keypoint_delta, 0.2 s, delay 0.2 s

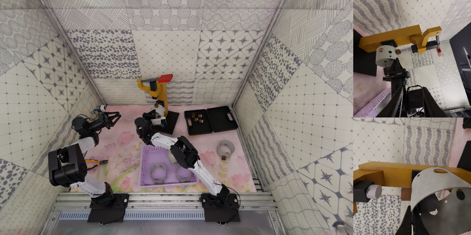R -149 688 610, 29 1 96, 8 100 -4, 2. L -345 615 517, 82 -7 56, 5 -98 -19, 32. Camera 895, 0 78 63, 100 -1 0

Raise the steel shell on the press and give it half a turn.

R505470498496499501493490503 L500500500500504501500496499
